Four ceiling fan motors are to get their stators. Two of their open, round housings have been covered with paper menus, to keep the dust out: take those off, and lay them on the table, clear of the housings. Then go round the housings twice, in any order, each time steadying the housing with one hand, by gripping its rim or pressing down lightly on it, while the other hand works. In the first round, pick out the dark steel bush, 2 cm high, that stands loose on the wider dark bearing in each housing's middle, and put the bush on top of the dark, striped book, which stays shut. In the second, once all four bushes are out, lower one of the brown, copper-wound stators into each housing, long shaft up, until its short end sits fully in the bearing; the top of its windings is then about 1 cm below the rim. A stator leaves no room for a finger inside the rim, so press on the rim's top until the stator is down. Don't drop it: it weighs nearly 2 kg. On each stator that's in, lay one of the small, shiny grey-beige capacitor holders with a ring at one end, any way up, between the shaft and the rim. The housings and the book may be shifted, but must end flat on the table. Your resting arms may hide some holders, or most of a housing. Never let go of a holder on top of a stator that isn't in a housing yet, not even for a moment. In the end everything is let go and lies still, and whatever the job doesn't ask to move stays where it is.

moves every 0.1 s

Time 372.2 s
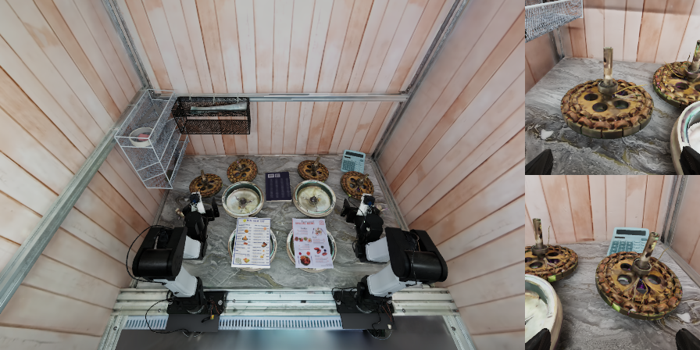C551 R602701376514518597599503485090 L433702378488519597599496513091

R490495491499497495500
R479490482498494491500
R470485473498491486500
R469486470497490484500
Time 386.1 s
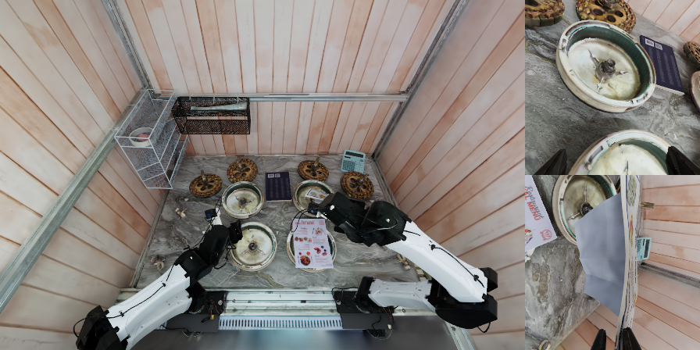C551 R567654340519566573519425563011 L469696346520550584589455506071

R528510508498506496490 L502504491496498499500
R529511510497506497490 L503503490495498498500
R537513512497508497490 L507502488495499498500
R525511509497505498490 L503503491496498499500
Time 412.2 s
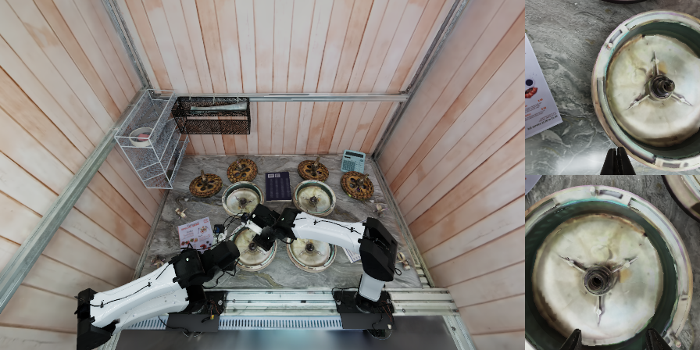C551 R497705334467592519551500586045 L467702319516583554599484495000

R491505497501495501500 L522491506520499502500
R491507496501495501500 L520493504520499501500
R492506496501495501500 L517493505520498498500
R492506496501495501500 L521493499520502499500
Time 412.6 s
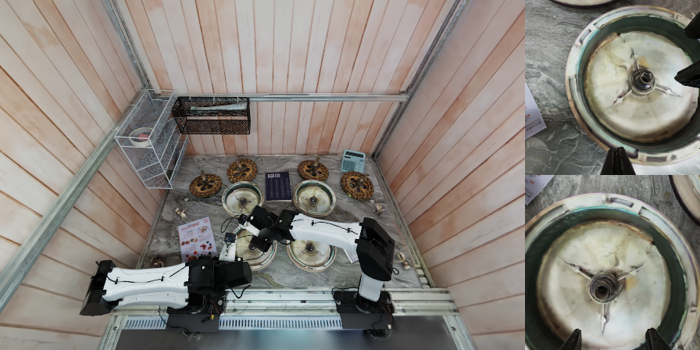C551 R494706333465592520549500587045 L475704314516576563598494482000

R495507496500496500500 L515492503516499497500
R496507497500496500500 L513492505515498496500
R497507497500497500500 L512493504514499495500
R497507496500497500500 L513494502514501496500
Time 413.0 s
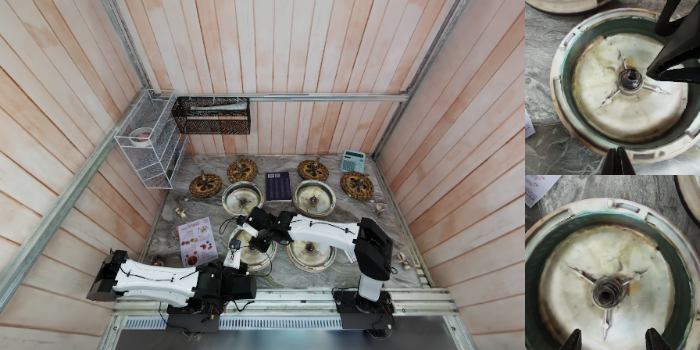C551 R492706333464591520547499588045 L478705313517571568598497479000

R497507496500497499500 L513494502513501496500
R498508496499497499500 L512494503512500496500
R499508497499497499500 L512493502511500496500
R499507497500497499500 L512493502511501496500
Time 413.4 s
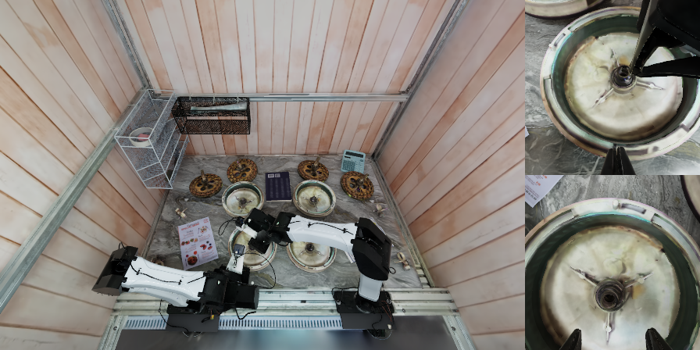C551 R491708332464591520547499588045 L480707311518568571597501475000

R498506497500497500500 L512494501511501496500
R499506497500497499500 L510493503509500495500
R500506497499497499500 L508492505508499495500
R501506497499497499500 L506490506507498494500
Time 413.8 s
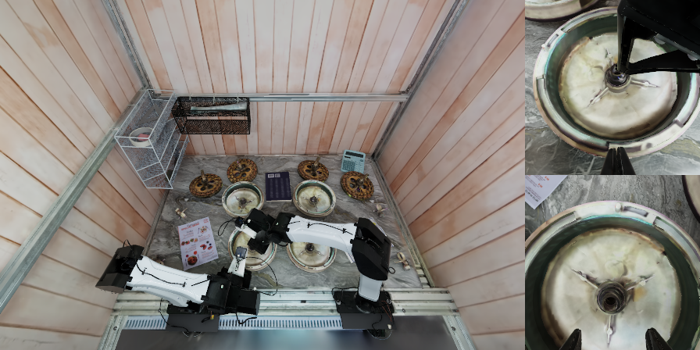C551 R491708332463591520546499589045 L481708310519566573596502473000

R501505497 L506490506507498495500
R501505497 L505491506507498495500
R501505498 L505491506507499495500
R502505498 L505492505506499496500
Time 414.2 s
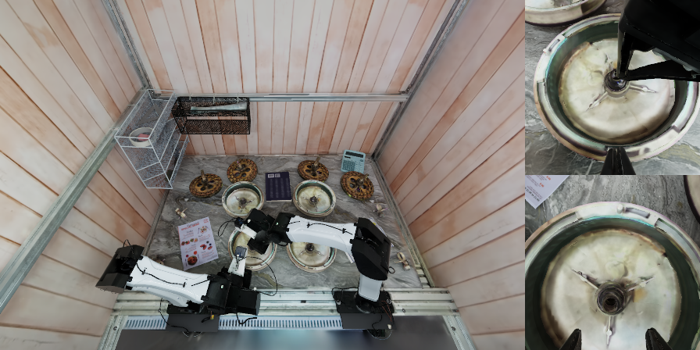C551 R490708332463591519544499590045 L482707311520563575597501474000

R502505498 L504494503505500497500
R502503498 L502496502503500499500
L501498501
hold
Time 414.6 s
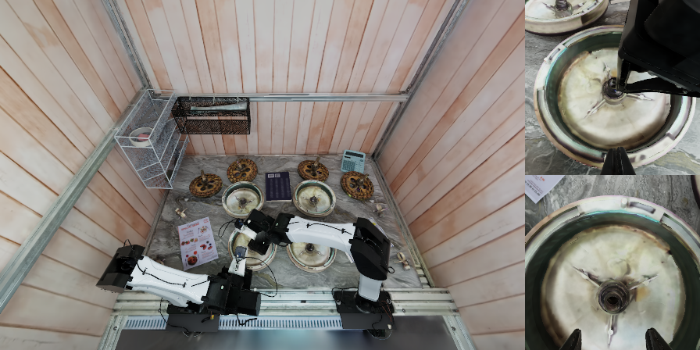C551 R491709332464591518544499590045 L483705311521560577597500474000

hold
hold
R498509501 L500510501
R496517502 L500518502
R495521502 L500523503
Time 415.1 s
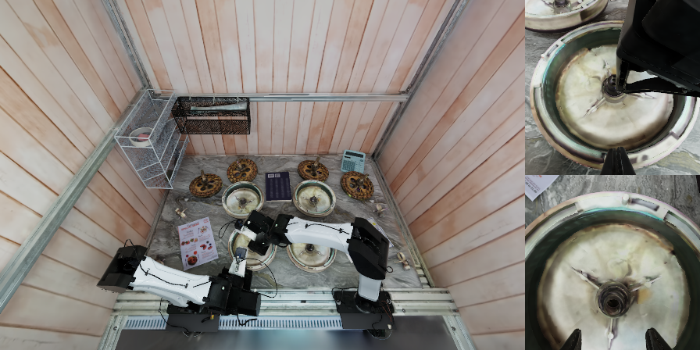C551 R491712332464592518544499590045 L482708312521560577597501474000

R494520502 L501519502
R493514503 L504512501
R493509503 L504508500
R495505502 L503505500
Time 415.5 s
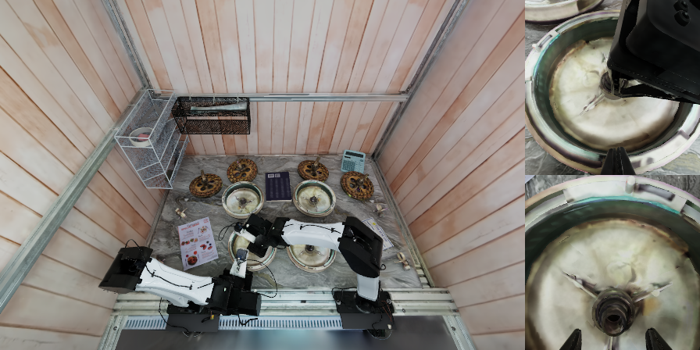C551 R490718332465592518544499590045 L483712312521560577596500474000

R496505502 L501506500
R496506502 L500506500
R496508502 L499507500
R497510501 L498507500
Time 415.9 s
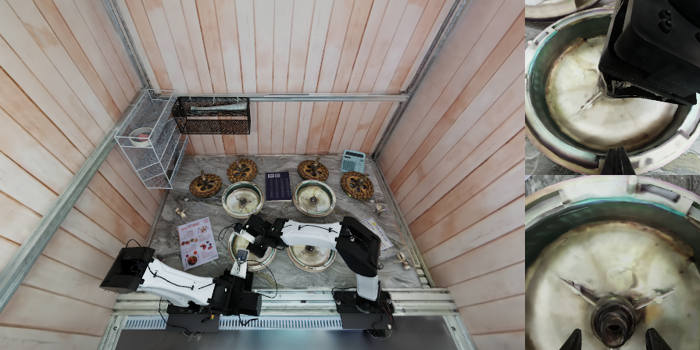C551 R489720333464592518544499590045 L483713312522560577596499474000

R498507501 L499506500
R498504501 L499505500
R498501501 L498505500
R498500501 L498505500
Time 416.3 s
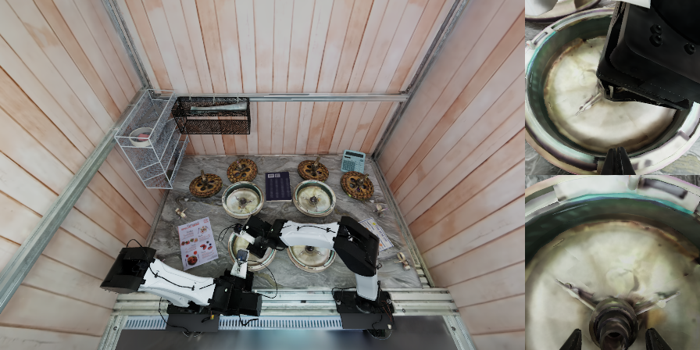C551 R489721333464591518544499590045 L484714312522559578597499474000

L497505500
L497505499
L497505499
L497505499
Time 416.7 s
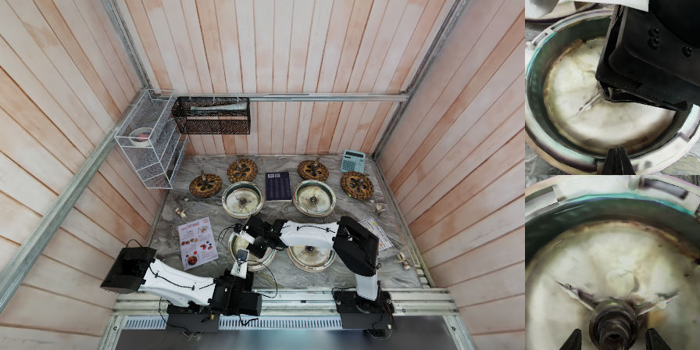C551 R488721333464591518544499590045 L484714312522559578596499474000

L497505499
L497505498
L497505498
L497505498
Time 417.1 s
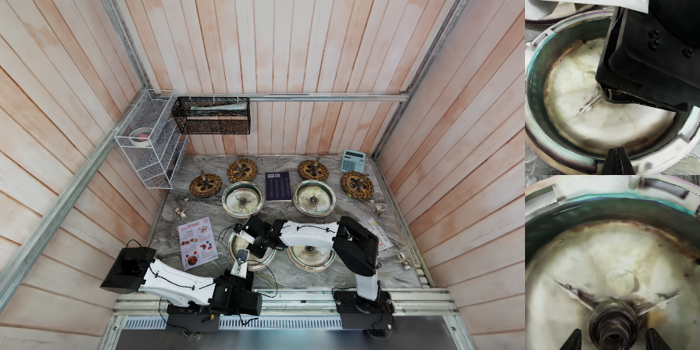C551 R488721333464591518544499590045 L484714313522558578596499474000

R500499500500501500460 L497505498
R499499500500500500460 L497505498
R499499500500500500475 L497505498
R499499500500500500478 L497505498
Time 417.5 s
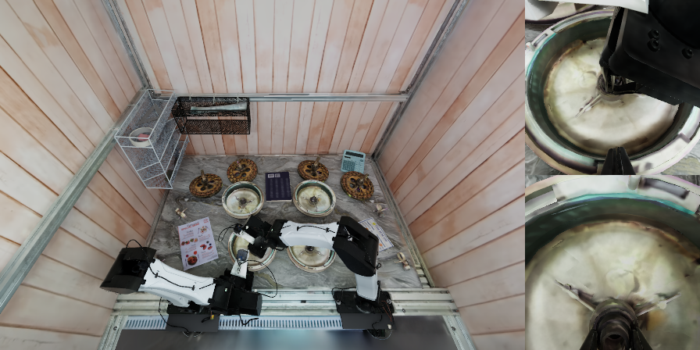C551 R488721333464591518544499590023 L484714313522558578596499474000

R499499500500500500478 L497505498
R499499500500500500478 L497505498
R499492500 L497504498
R499485500 L497504498
R499472500 L497505498
R500460501 L497505498
